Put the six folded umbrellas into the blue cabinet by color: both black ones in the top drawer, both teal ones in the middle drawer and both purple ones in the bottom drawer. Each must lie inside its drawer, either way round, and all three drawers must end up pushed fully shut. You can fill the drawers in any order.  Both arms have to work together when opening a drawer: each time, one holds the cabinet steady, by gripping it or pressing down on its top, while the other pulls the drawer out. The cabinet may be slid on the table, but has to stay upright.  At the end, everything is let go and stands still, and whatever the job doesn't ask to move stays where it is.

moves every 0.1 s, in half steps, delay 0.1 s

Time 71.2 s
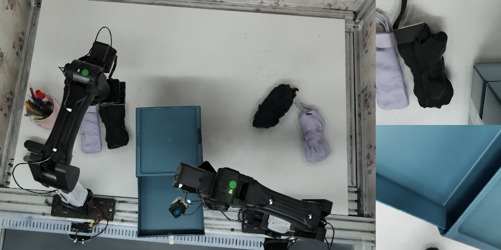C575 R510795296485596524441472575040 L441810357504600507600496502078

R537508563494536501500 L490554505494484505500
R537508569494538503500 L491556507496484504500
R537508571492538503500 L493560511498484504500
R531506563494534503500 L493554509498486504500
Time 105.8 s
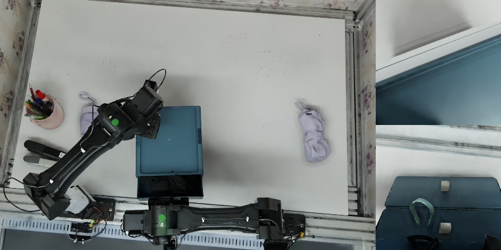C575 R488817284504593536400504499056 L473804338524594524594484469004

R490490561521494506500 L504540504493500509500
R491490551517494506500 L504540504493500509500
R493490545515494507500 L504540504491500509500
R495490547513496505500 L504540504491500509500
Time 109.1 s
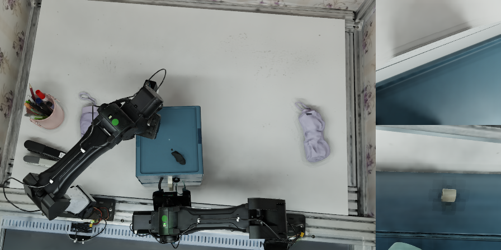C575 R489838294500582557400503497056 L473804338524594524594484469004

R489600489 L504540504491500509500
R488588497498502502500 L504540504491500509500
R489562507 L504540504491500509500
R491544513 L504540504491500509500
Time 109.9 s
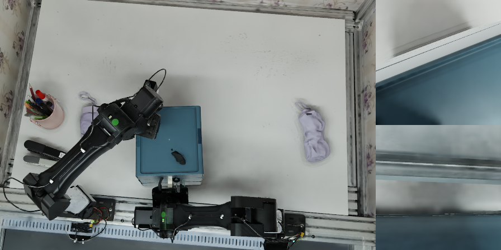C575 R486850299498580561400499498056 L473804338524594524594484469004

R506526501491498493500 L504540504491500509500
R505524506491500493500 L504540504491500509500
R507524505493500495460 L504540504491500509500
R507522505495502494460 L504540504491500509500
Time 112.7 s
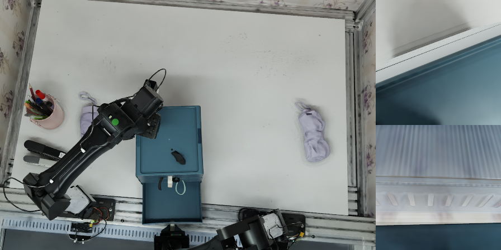C575 R488852267499580559400498500013 L473804338524594524594484469004

R503512449495496492490 L502540502491500511500
R503514453495496492490 L502540502491500509500
R503514453495496492490 L504540502491500509500
R503512453495496492490 L504540502491500509500
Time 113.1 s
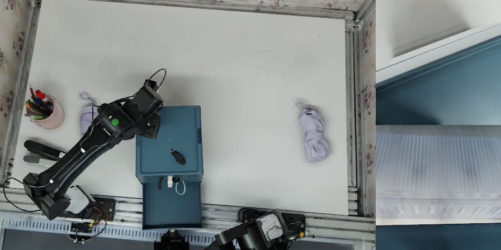C575 R488852263499580559400499500013 L473804338524594524594484469004

R503514453495496492490 L504540502491500509500
R502514460495496492490 L504540502491500509500
R503514466495494492490 L504540502491500509500
R503512472495494492490 L504540502491500509500
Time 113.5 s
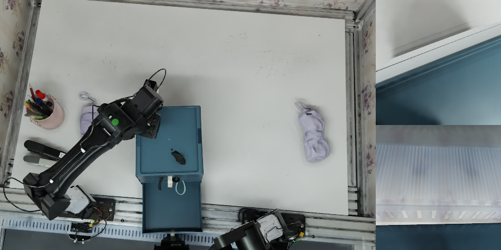C575 R488852261499580559400499500013 L473804338524594524594484469004

R503514472495494492490 L504540502491500509500
R503514472495494492490 L504540502491500509500
R503514472495494492490 L504540502491500509500
R504514476495494492490 L504540502491500509500
R502512482495494494490 L504540502491500509500
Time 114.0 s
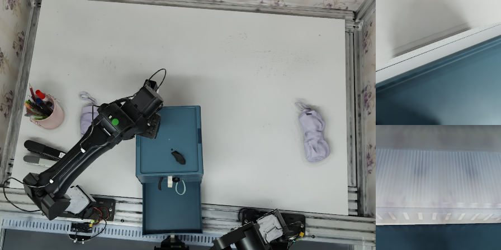C575 R488852259500580559400499501013 L473804338524594524594484469004

R503512486495494494490 L504540502491500509500
R501512490497496494490 L504540502491500509500
R501512490497496494490 L502540502491500509500
R501512492497496494490 L502540502491500509500
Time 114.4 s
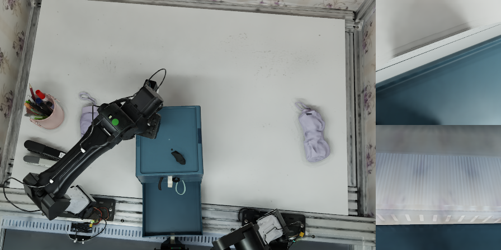C575 R488852258500581559400500500013 L473804338524594524594484469004

R501512494498496496490 L502540502491500509500
R501512494498496496490 L502540502491500511500
R501512494498496496528 L502528502491500511500
R501512494498496496528 L504514502491500509500
R502492482498500498522 L504502502491500509500
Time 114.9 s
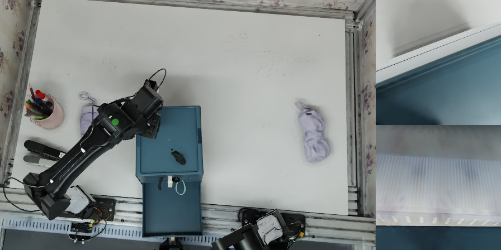C575 R487853257499581559400502496029 L473804338523594524594484469004

R506460481500508500500 L504490502493500507500
R509426487502512502500 L502482500494500505500
R518406498504512500500 L502474500
R530398515506516495500 L500468500
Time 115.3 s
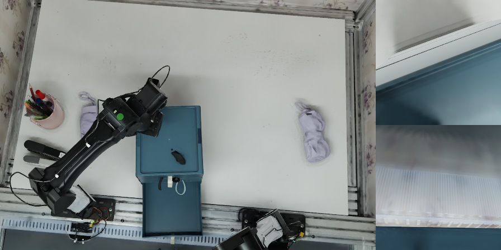C575 R484849250495583555400500491040 L474803338520596520594487470004

R533416525508516495500 L500474500
R553422543504530500500 L500474500
R575428563500544502500 L500470500
R573434563498546504500 L502470502
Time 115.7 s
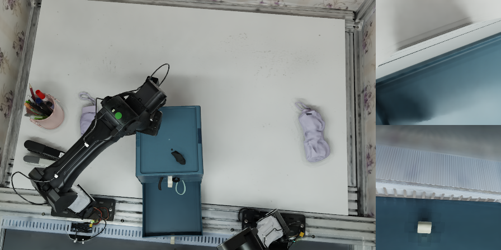C575 R486841250498583556400503492040 L474800338520596520594487470004

R580434570497552508500 L498470502
R582438574497556510500 L494472503
R575450565497548508500 L494478505
R577446564495550513540 L481486508498498502500
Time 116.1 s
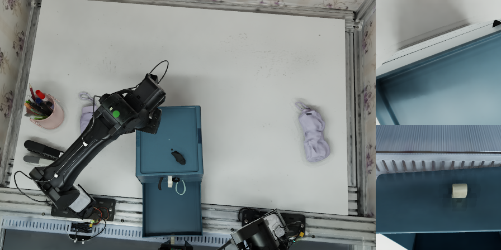C575 R493834257504585552400500509040 L473796338520596520595487470004

R581446564496554517540 L465496512496496504500
R572454555497548512527 L471496511
R574452559496550517508 L467498511498498502500
R579454562496554521500 L463498512500500502500
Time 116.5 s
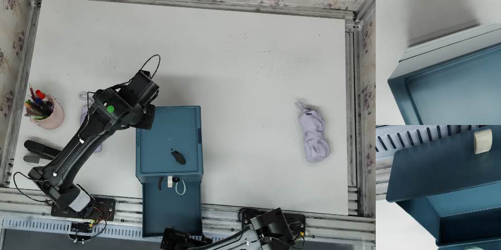C575 R500828263507588547403494525085 L469796340517597518596488474004

R570462553498546516500 L469498509
R572458555498548520500 L462498506500500502500
R576460557496552521500 L458494504502500500500
R570470551497546514500 L464490504
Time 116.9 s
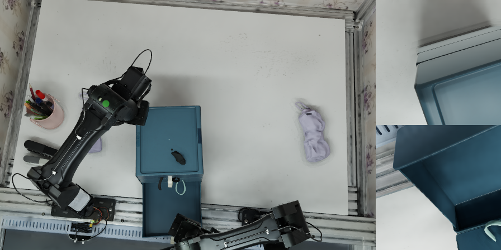C575 R507823270505590543409486540087 L463797343515597517597489477004

R574466555498548516500 L462490504504500500500
R578468556500550518500 L464492504502500500500
R573476549499546514500 L468494503
R580472554501550514500 L464494506502500500540
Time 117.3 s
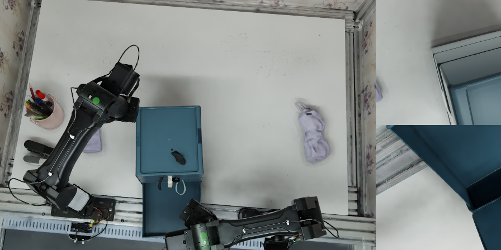C575 R515819278503592539420479557087 L456797345514597518598490481004

R584476556501552512500 L464492504502500500540
R580482552501548508500 L466492503504500498540
R586482554503550508500 L464490504504500500540
R588486555503552508500 L464492504504500500534
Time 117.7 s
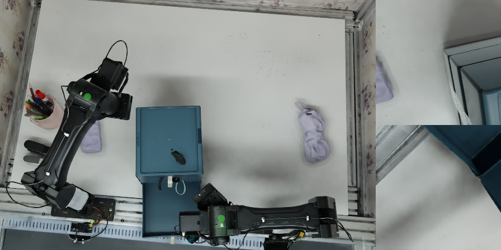C575 R523815285504592538432475569087 L450797347513598518598490483073

R584492552503550506500 L468490505504502500515
R588492551504550504500 L466492505502500500500
R590494551504548500500 L464492506
R583496546504544498500 L468492503502500500500
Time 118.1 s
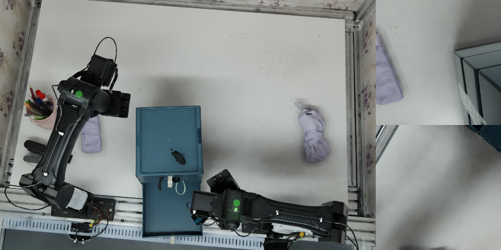C575 R531814293508592537447472580087 L445797349512598518599490486087

R585492548504544496500 L470500503500500502500
R587492549502544496500 L474508503498500502500
R583492542502542496500 L478512502
R583490542500542496500 L476516504496500502500
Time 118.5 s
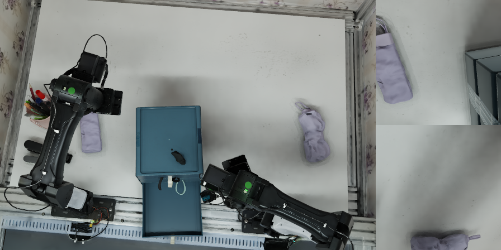C575 R541814302517592534465474590087 L440798350510598517599491489087

R581488542498540496500 L477518508496498502500
R572488537498538498500 L481514512
R566486539494538501500 L483524514496498502500
R565486542490538503500 L486532516492498503500
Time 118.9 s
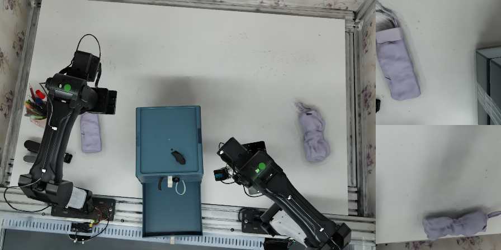C575 R553813310526593526482478596087 L435801350509599514599493492087

R558488534492536503500 L487530515494498503500
R558488534492536505500 L487536515492498505500
R560488534491538507500 L489540515492498505500
R555486531493536507500 L491534513492498505500
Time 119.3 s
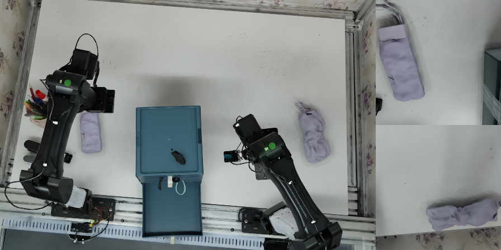C575 R561812318529594517497484599087 L433806351507599509600493494087

R557488530491538507500 L489538515492496505500
R557490530491540509500 L487540515492496505500
R555490523493538509500 L489536513494496505500
R559494522493542509500 L487540513494494505500
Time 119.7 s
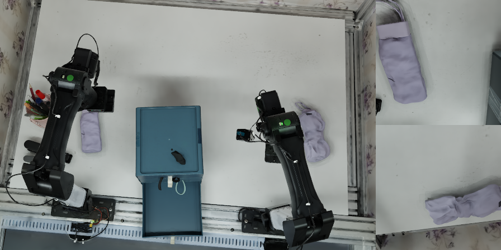C575 R570811327528596507514489598087 L432812352506600504600494497087

R559496522493544509500 L487542513496494504500
R550496519495540509500 L487536511496494504500
R534496501507574505500 L485540514496494504500
R514492482521608504500 L486546516497492506500
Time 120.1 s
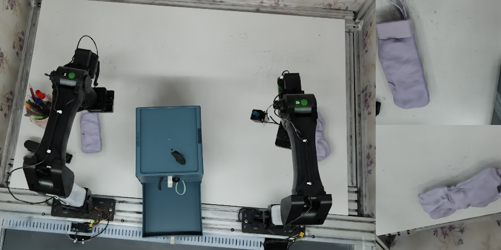C575 R579812334525597498533493594087 L431818353505600501600495499087

R526496497519612504500 L481552514497492506500
R550504515509600507500 L479552514497492506500
R552508517503576508500 L481540514498492504500
R554520519499566508500 L482536516498492504500
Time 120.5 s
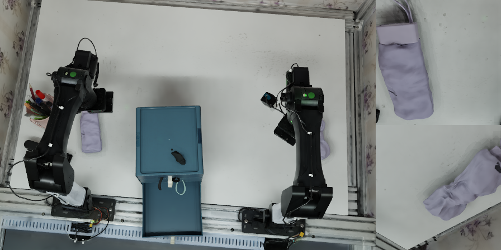C575 R582813338522597496565488575087 L428825354504600498600496502087

R550524519499560510500 L481540514498492504500
R544518520501554508500 L483536510496494504500
R544532520501556508500 L481540508497494506500
R542542518501556508500 L479538510497494506500
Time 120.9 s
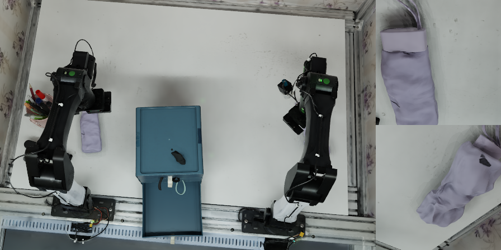C575 R590819343516598489579493560087 L426831355504600496600497506087

R536540516501552508500 L479536508497496506500
R538548518501554508500 L477536506496496504500
R534552517503556506500 L474534505498496504500
R532552517505556506500 L474534505498496504500
